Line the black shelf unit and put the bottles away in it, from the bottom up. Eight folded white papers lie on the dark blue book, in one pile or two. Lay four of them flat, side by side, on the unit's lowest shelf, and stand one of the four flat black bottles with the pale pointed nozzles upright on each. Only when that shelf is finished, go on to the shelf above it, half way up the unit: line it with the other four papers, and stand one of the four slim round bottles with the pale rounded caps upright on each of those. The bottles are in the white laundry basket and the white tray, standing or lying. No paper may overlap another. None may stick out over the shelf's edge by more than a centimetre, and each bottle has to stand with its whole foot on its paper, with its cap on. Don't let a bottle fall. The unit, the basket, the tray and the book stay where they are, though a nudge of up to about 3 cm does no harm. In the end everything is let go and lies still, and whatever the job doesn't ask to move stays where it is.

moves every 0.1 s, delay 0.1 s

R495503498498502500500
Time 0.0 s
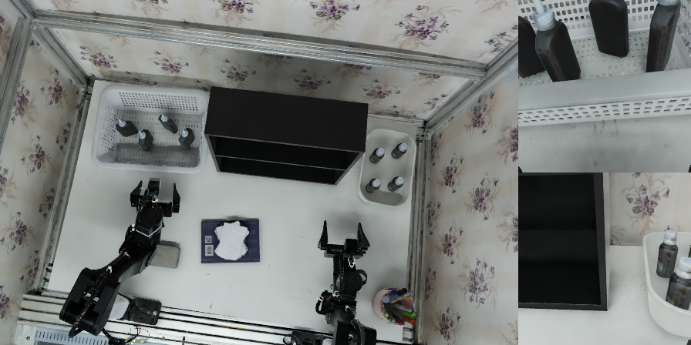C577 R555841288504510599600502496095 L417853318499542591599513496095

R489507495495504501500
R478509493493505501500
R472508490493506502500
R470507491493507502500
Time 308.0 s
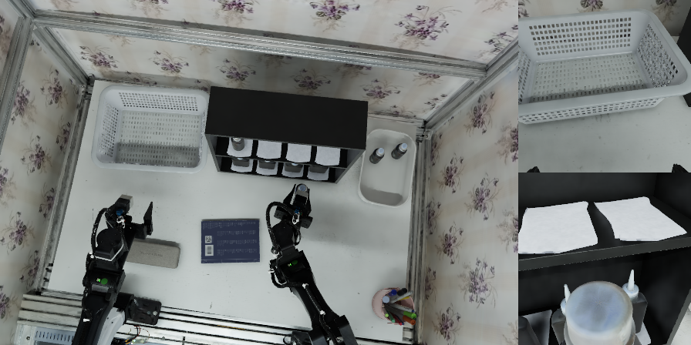C577 R523824311530520594595500470035 L409824299517543589598500481075

R467461505500490501500
R467461504500490500500
R467461503500490500500
R467463504500490500500
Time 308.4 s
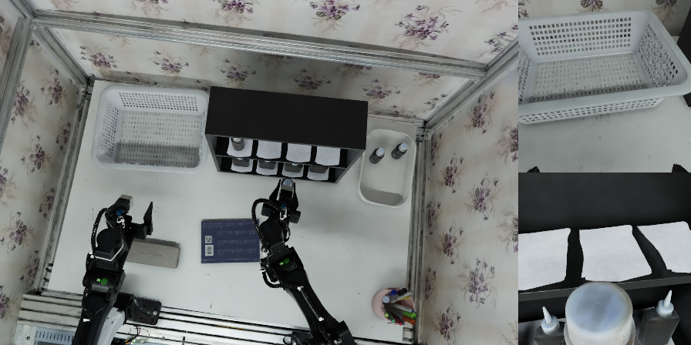C577 R512815313521520596598500479035 L409824299517543589598500481075

R469469504499490500500
R477478503499492500500
R479483505498492500500
R479485508498491500500
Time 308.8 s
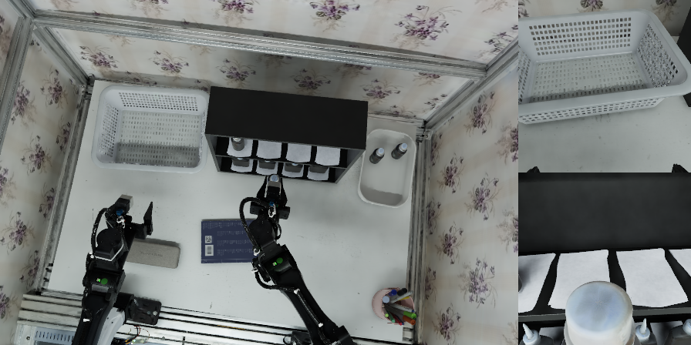C577 R504806313513519597599500486035 L409824299517543589598500481075

R483488511498492500500
R489492512499494500500
R494498511499496500500
R498499512
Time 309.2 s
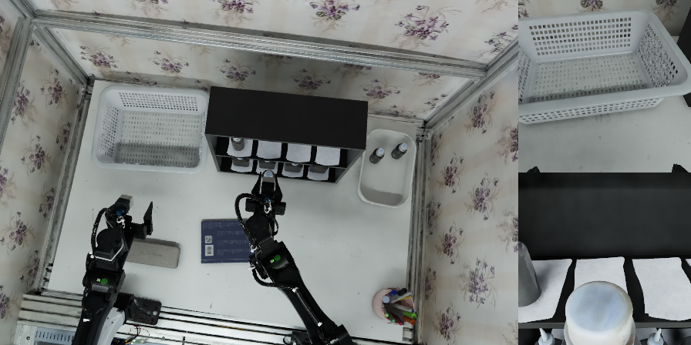C577 R500804315509520598600499491035 L409824299517543589598500481075

R500496512
R500493511
R501490509
R500490507
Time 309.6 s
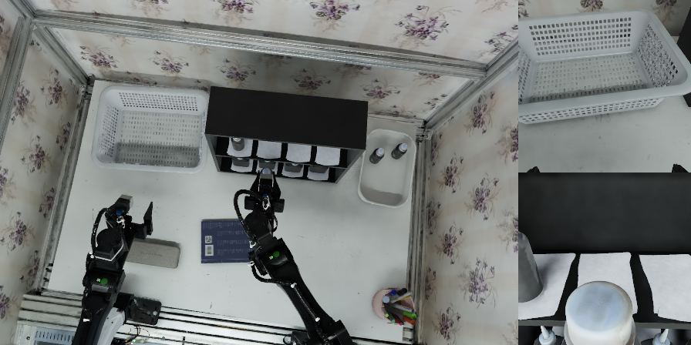C577 R499807317507522597600498493035 L409824299517543589598500481075

R499489505
R499490505
R499490505
R499490505
R500491504
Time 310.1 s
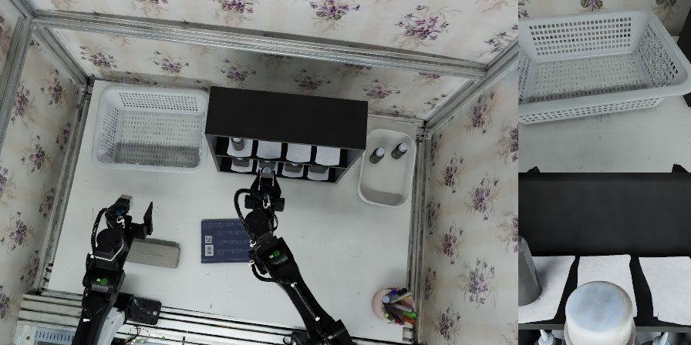C577 R499805318507521597600499493035 L409824299517543589598500481075

R500496502
hold
hold
hold
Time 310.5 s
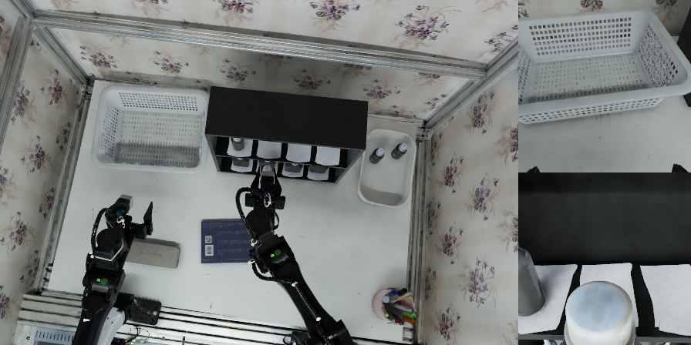C577 R499804319506520598600500494035 L409824299517543589598500481075

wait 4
R500500506
R500499513
R501500522
R503502527
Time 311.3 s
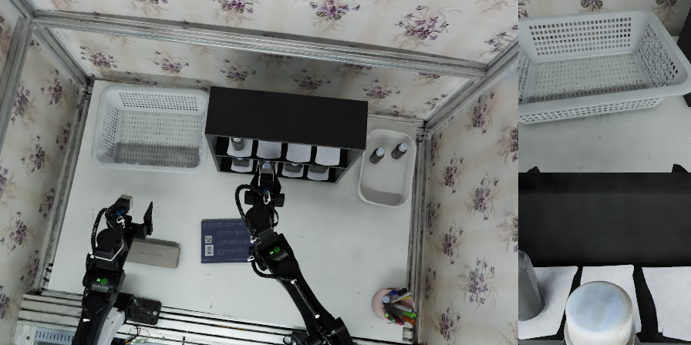C577 R499804321506520598600500493035 L409824299517543589598500481075

R503503529
R503504528
R501503520
R500501516
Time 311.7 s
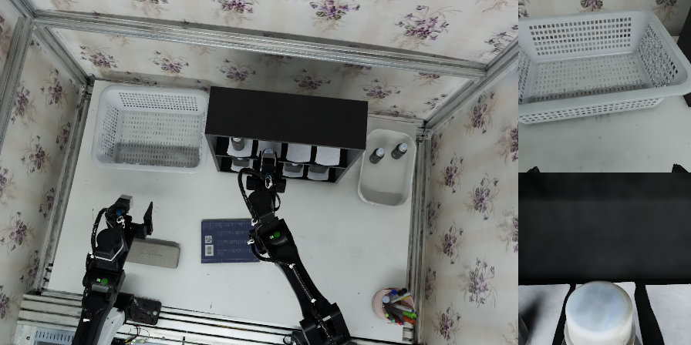C577 R500805331507521598600500492035 L409824299517543589598500481075

R499499514
R499498514
R500500512
R501502509
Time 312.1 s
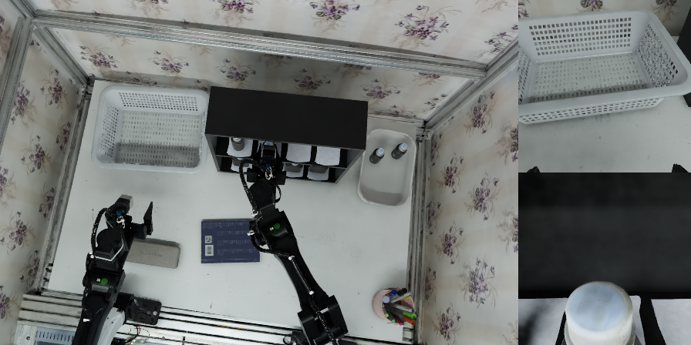C577 R500805336507520598600500493035 L409824299517543589598500481075

R501503508
R500503508
R500503509
R500503508
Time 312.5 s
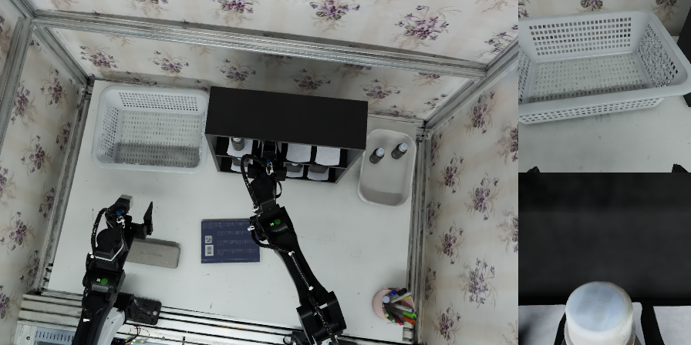C577 R501805339507521598600500493035 L409824299517543589598500481075

R500502505
R500501502
hold
hold
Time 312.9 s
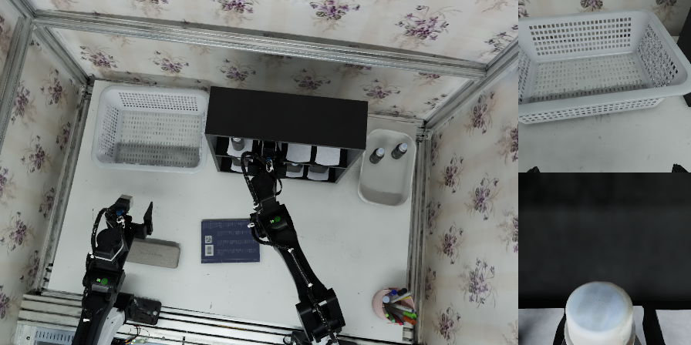C577 R501806340506521598600500494035 L409824299517543589598500481075

hold
R500503501
R500506501
R500506501
R500504500
R500503500
hold
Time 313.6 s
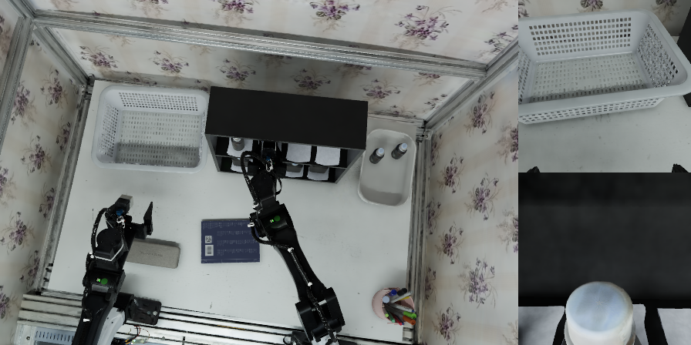C577 R500807340506522597600500494035 L409824299517543589598500481075

R500502500500500500532
R500502500500500500532
R500502500500500500518
R500503500
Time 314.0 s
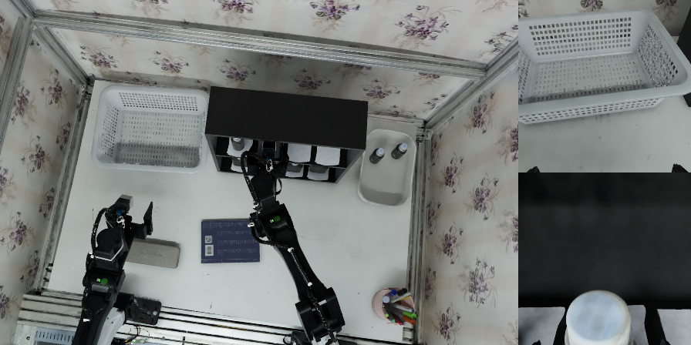C577 R500807340506521598600500494066 L409824299517543589598500481075

R500503500
R501504499
R501505499
R501505499
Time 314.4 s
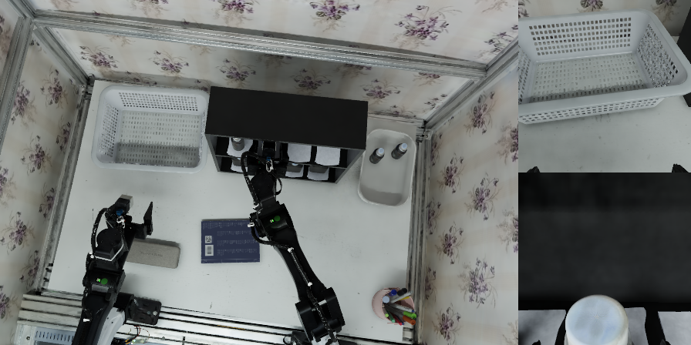C577 R500807341506520598600500494066 L409824299517543589598500481075

R499497491500500500500
R496490484502500501500
R496486476
R496475470505500502500
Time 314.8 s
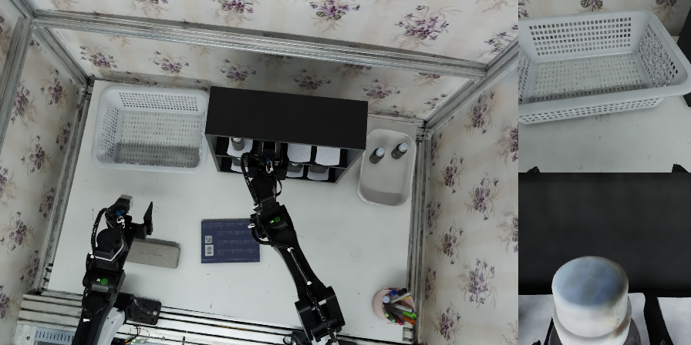C577 R501812339506524597600498494066 L409824299517543589598500481075

R499468460504499503500
R504469454503498503500
R506474462502498502500
R518486472500499502500
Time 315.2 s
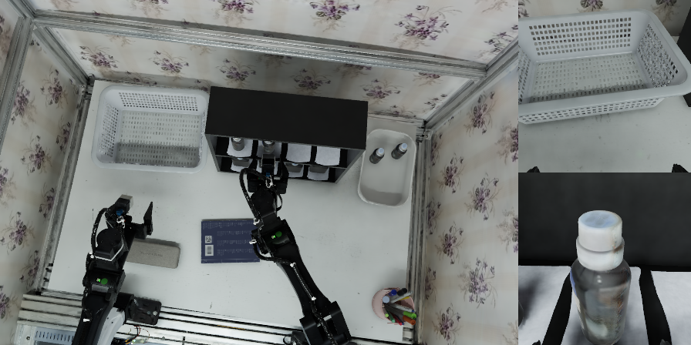C577 R501809328504524597600498497066 L409824299517543589598500481075

R526498479497498501500
R536509480495498501500
R528502486497498501500
R526497485498497501500
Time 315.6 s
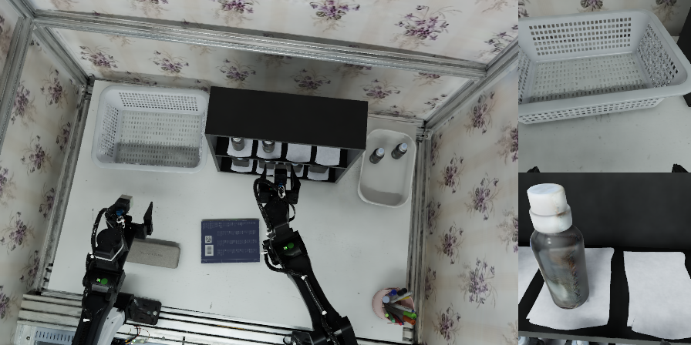C577 R510812323504528596600498497066 L409824299517543589598500481075

R525497484498496501500
R528501481498495501500
R534502483498495501500
R535503484498495500500
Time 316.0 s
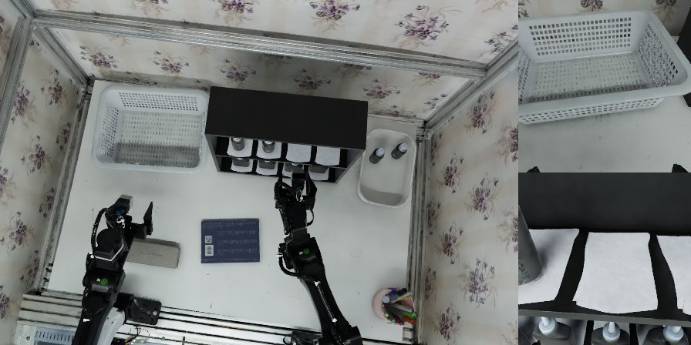C577 R520815319502532595600499498066 L409824299517543589598500481074

R530502486499494500500
R529501487499494500495
R529500489500493500495
R528499490501493500500
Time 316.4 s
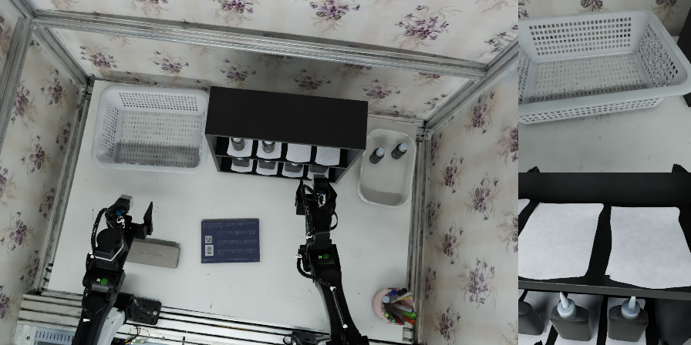C577 R534821316501537593600498499063 L409824299517543589598500481074

R528502492501493500500
R527504494500493500500
R526504496500492500500
R528506498500492500495
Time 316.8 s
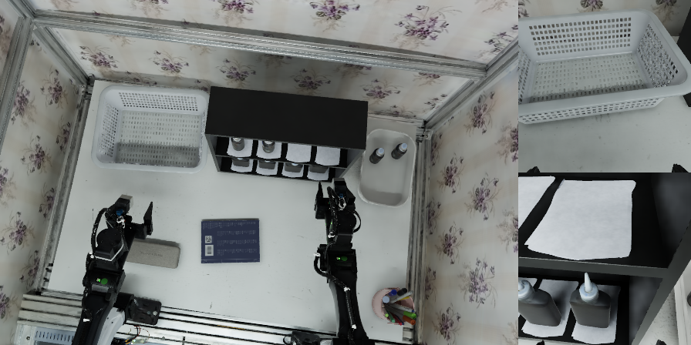C577 R547825314499540592600499501061 L409824299517543589598500481074

R528511499499492500495
R526516500498492500500
R527514504498493499500
R528509508500493499500
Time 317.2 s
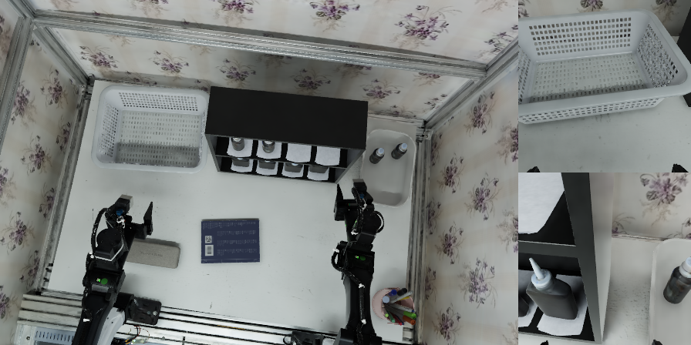C577 R560831313497543590600499504057 L409824299517543589598500481074

R530503512501494499500
R530500516502494499495
R529501519502495499495
R527506519501495499500
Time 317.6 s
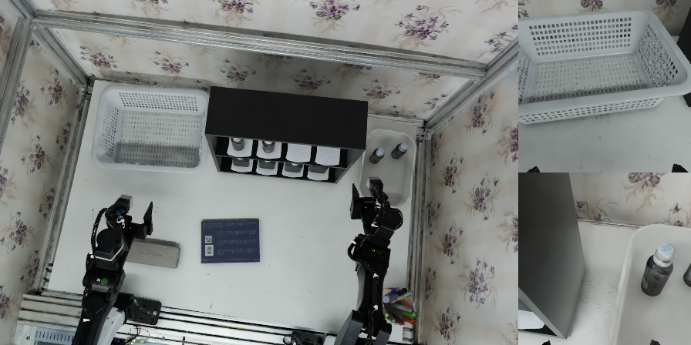C577 R573837316496546589600500505054 L409824299517543589598500481074

R525511521500496499500
R525512522500497500500
R522513524499497500500
R519512523
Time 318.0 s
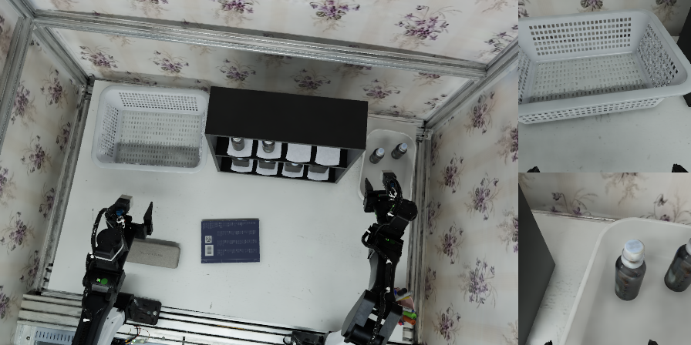C577 R583844322495548588600500505053 L409824299517543589598500481074

R512508518
R507508514499498501500
R504507513
R504505514
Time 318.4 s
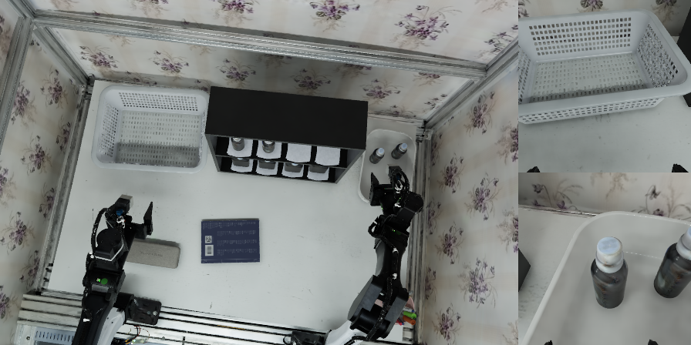C577 R588850327495549587600500506053 L409824299517543589598500481074

R503505512
R502503510
R502501509
R502499510501498500500
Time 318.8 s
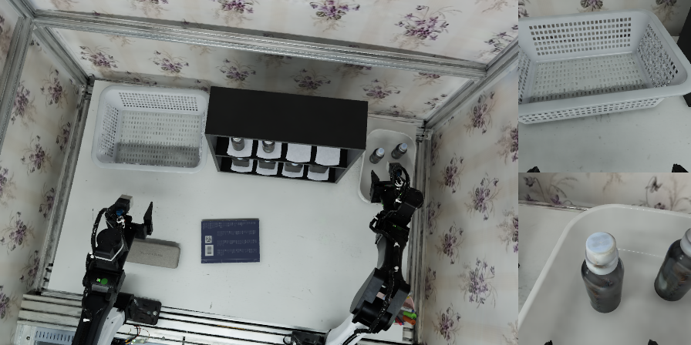C577 R589854330495551586600501506052 L409824299517543589598500481074

R503498510
R502498509
R500498507
R499497506
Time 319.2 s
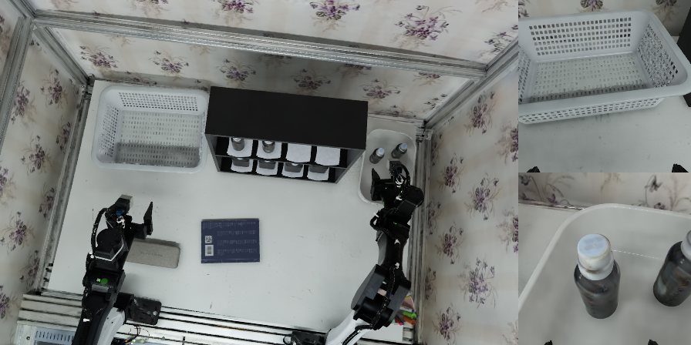C577 R590855332494551586600500506052 L409824299517543589598500481074

R500495506
R500494505
R500493505
R499494504
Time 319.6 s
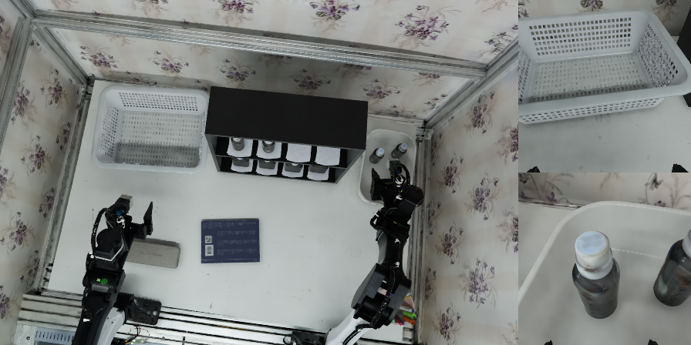C577 R590856332494551586600500506052 L409824299517543589598500481074

R499494504
R499496503
R499498502
hold
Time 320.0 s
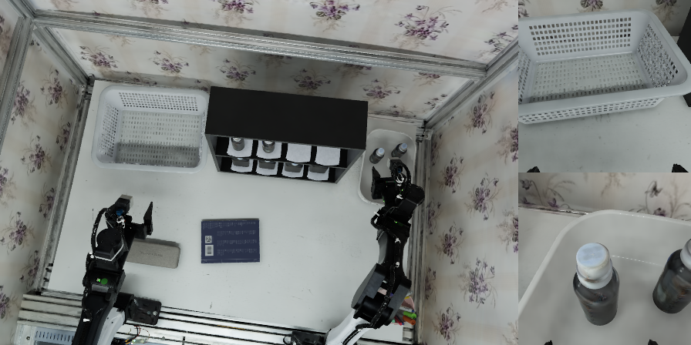C577 R590854333494550587600500507052 L409824299517543589598500481074

hold
hold
hold
R496505506498500500500
R493510513497500501500
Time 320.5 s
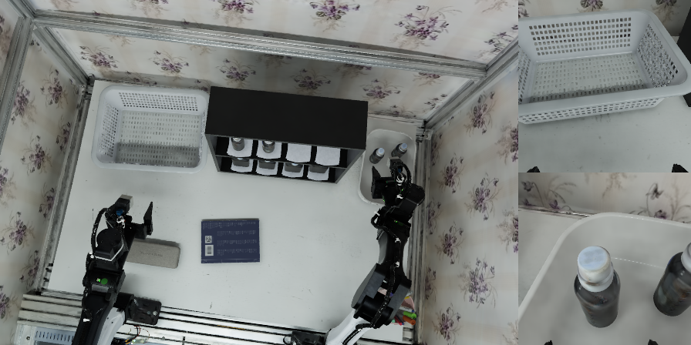C577 R590854334493549587600500508052 L409824299517543589598500481074

R492514523498500500495
R491518529499500499495
R493519526
R496517522498502500500
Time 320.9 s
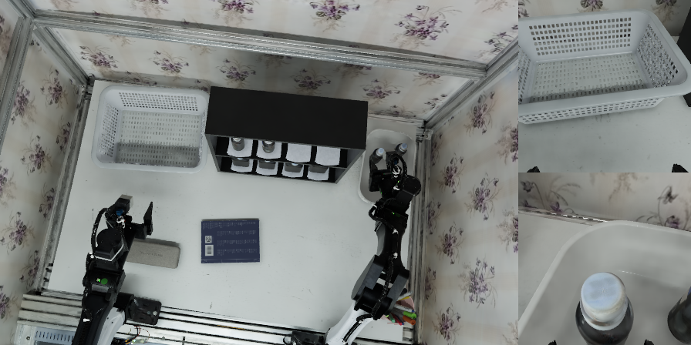C577 R588858341491550586599500511048 L409824299517543589598500481074

R499511516499503500500
R501505513499503501500
R502502507500503501500
R503500503500503501500
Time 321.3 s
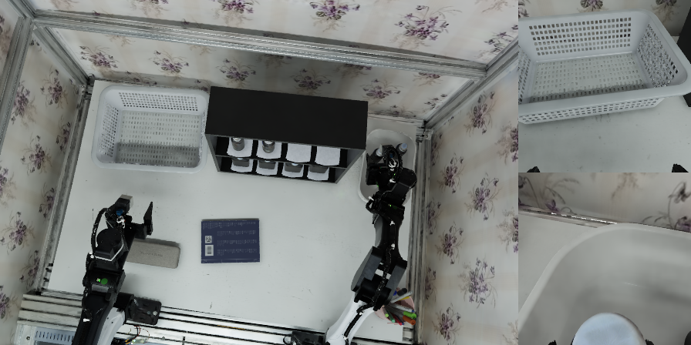C577 R588862346491550586599500511048 L409824299517543589598500481074

R502502501499503501495
R501502501499503501495
R501501501499503501491
R501502500499503501491
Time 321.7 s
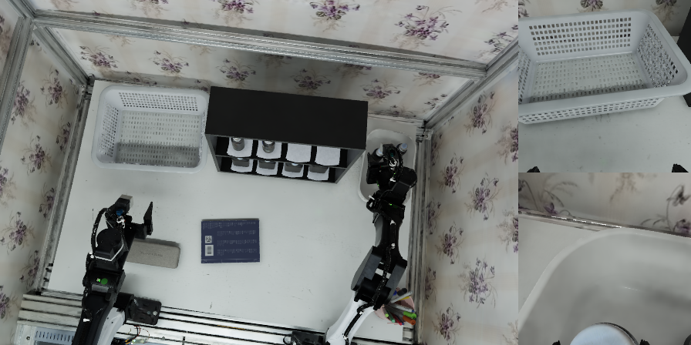C577 R588862347491550586599500511042 L409824299517543589598500481074

R501502500499503500491
R501502500499502500491
R500502500499502500491
R500502500499501500495
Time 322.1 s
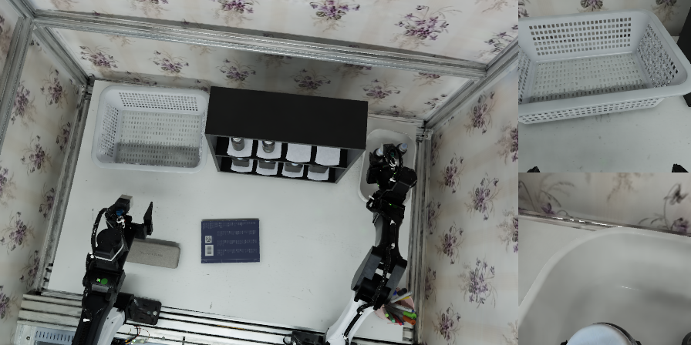C577 R588862347492550586600500509035 L409824299517543589598500481074

R500502500500501500495
R499489498499500500495
R498476497499500500506
R497468492498501500500
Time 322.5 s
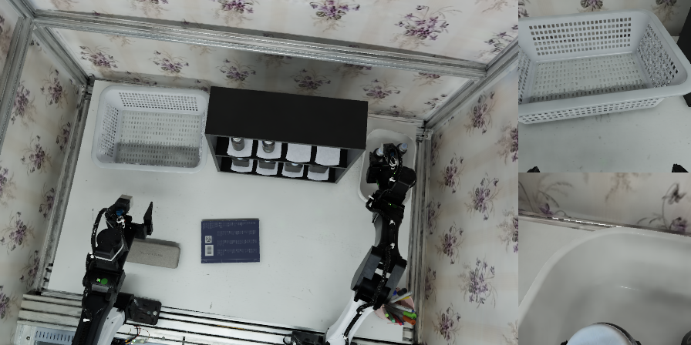C577 R588862347493550586600500508035 L409824299517543589598500481074

R497459488498502499500
R496451480500504497500
R495446475502504496500
R493447469503505495500
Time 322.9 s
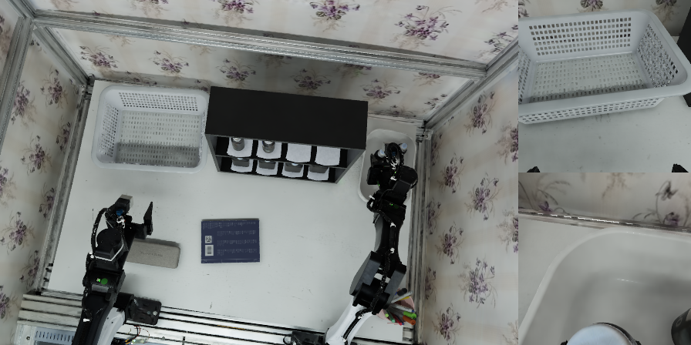C577 R588857343496555583600500505035 L409824299517543589598500481074

R494450469504505495500
R491455467504505496500
R489458467505505496500
R485461467505506496500
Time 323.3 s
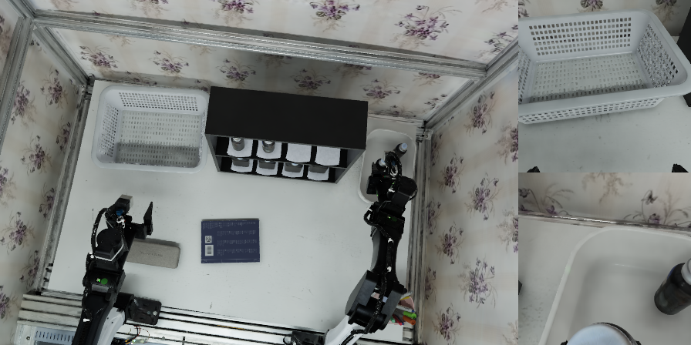C577 R586847333503555583600497499035 L409824299517543589598500481074

R483461468506506496500
R481462470508506496500
R481464471509507497500
R479467472509507497500
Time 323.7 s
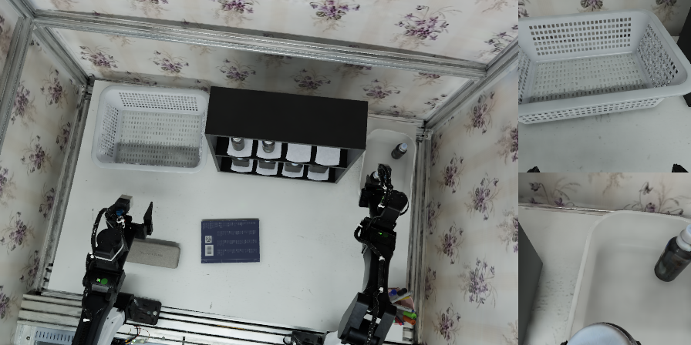C577 R580842322509556582600495493035 L409824299517543589598500481074

R478470474510508497500
R476475476510508498500
R475479478510509499500
R474485483510509500500
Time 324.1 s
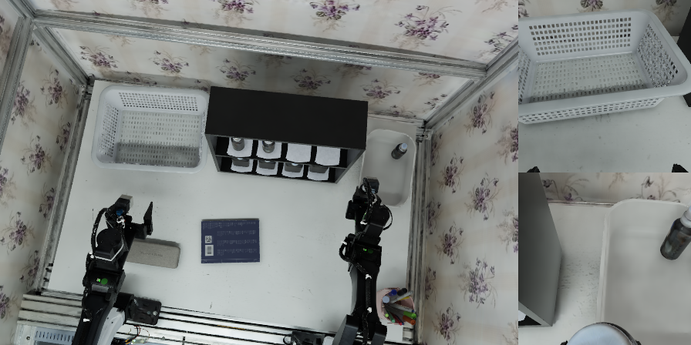C577 R571839312514554583599494487035 L409824299517543589598500481074

R474488486510509500500
R475496492509510500500
R477502495508510501500
R479505498508510501500
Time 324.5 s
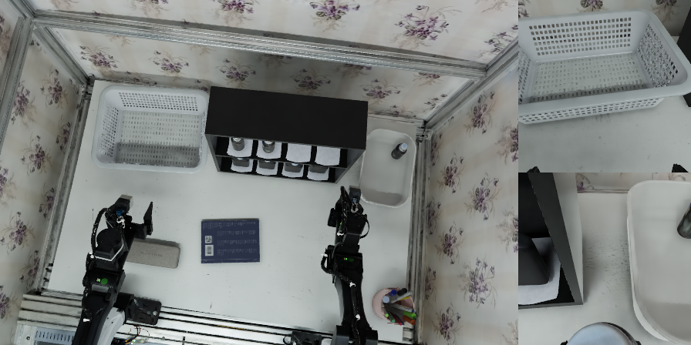C577 R559843307518554582598495482035 L409824299517543589598500481074

R482511500507510501500
R481516502506510502500
R481516502506509502500
R488506502506507502500
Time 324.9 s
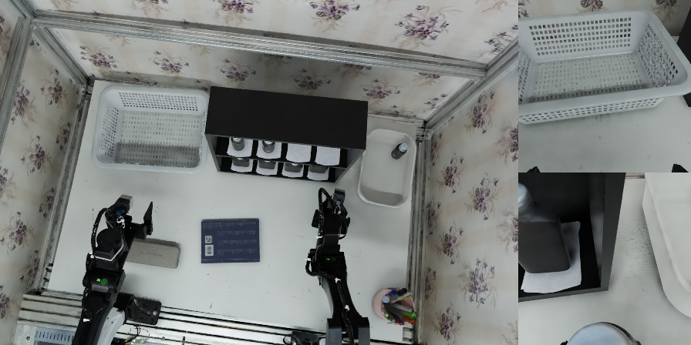C577 R550851307523554581597495476035 L409824299517543589598500481074

R492502503507507502500
R495500504507507502500
R494503503506506501500
R493503502505504501500
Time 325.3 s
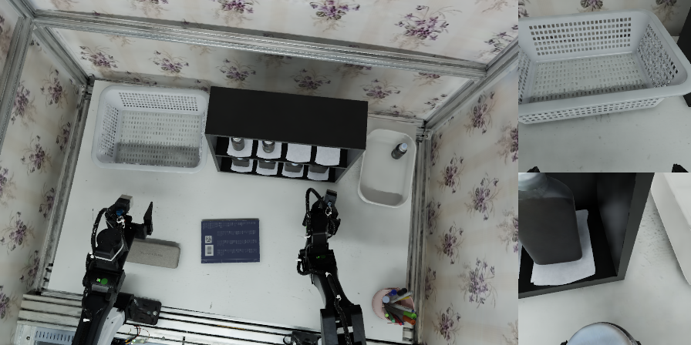C577 R545855307526554580596497471035 L409824299517543589598500481074

R497499502506504501500
R499498502506504501500
R499499501505504501500
R499501500504503501500
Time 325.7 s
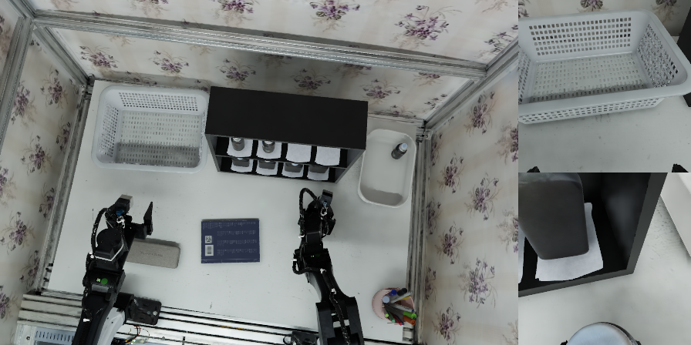C577 R543858307528553580595498468035 L409824299517543589598500481074

R498501500504503501500
R499501500504503500500
R500498500504502500500
R502496500504502500500
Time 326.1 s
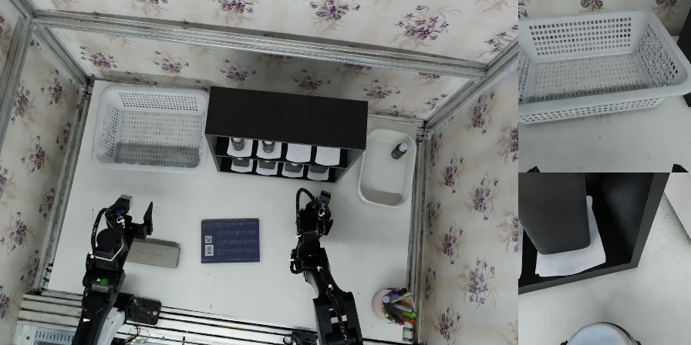C577 R542861307529553579594498467035 L409824299517543589598500481074

R503494500504502500500
R502494500504501500500
R502494500504501500500
R502495500504501500500
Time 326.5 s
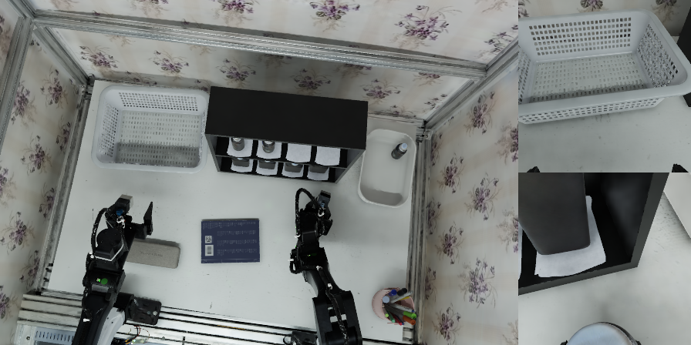C577 R542861308530553580594499466035 L409824299517543589598500481074

R502495500
R501495500
R501496500
R500497500
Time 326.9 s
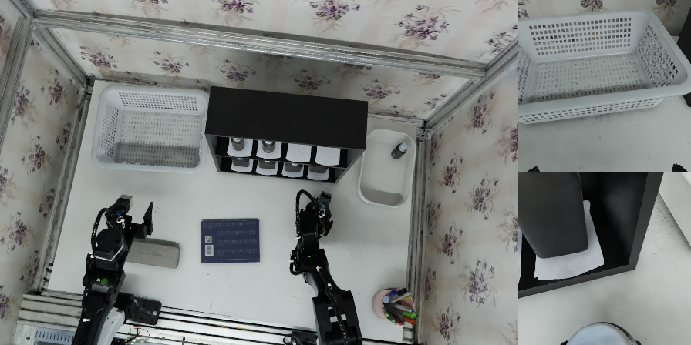C577 R543860307530551581594500465035 L409824299517543589598500481074

R500497500
R500497500
R500498500
R500498500
R500498500
R500498500
R500498500
R500498500
R500498500
hold
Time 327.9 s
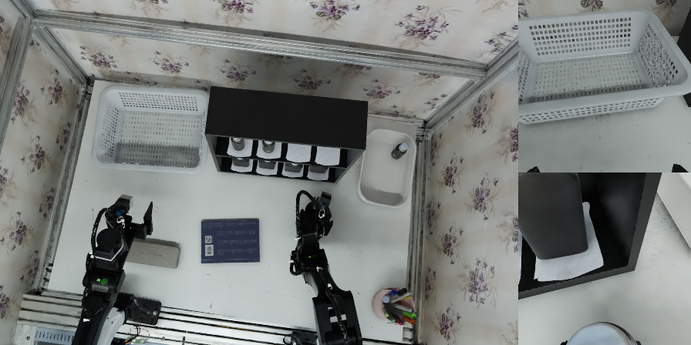C577 R543860308530550581594500465035 L409824299517543589598500481074

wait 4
R500503500
R500506501
R500509501
R500512500
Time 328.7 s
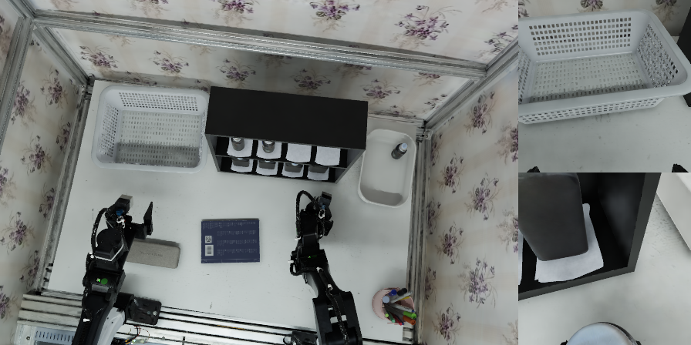C577 R543859308530550581594500465035 L409824299517543589598500481074

R500512500
R500513500
R500512500
R500511500
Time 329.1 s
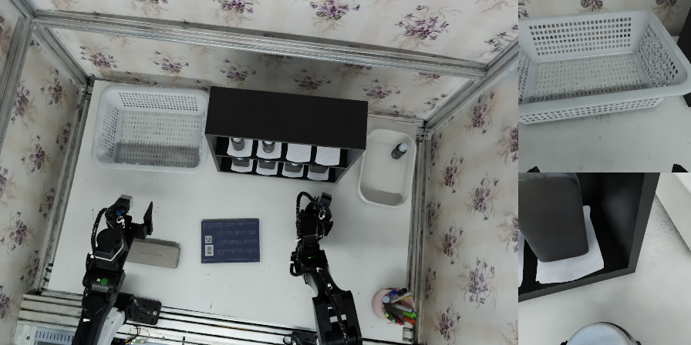C577 R543859308530549582594501465035 L409824299517543589598500481074

R500512500
R500512500
R500510500497500500535
R500505500498500500535
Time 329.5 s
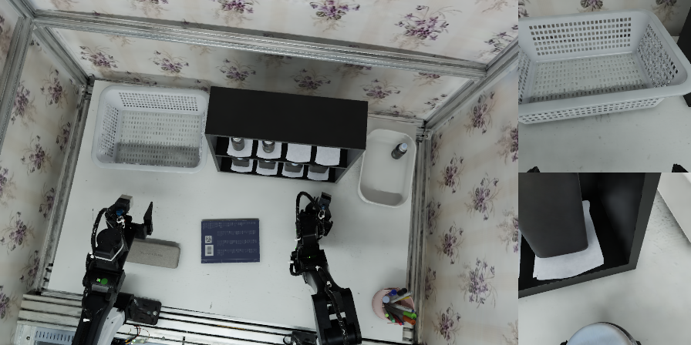C577 R543862307530550581594500465042 L409824299517543589598500481074

R500501501499500500520
hold
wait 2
R500496503504500499500
R500492505508500499500
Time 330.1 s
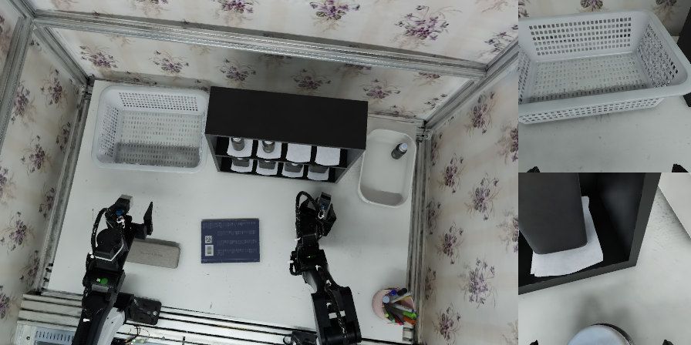C577 R543862307530550581594500465069 L409824299517543589598500481074

R500490505512500498500
R501490503514500496500
R501493500514500495500
R500493499514500494500
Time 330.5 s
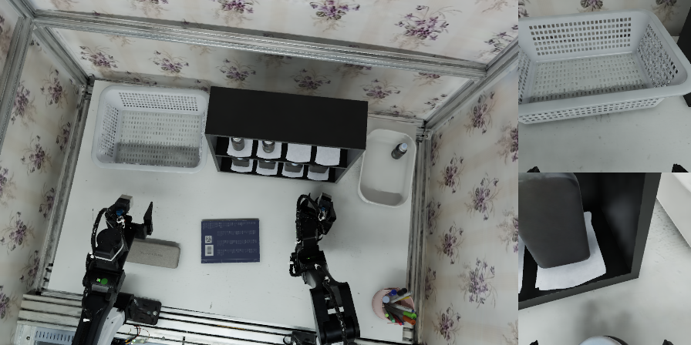C577 R543861309531542585593503465069 L409824299517543589598500481074

R499493499513500494500
R499494499511500494500
R499496498509500494500
R499498497508500494500
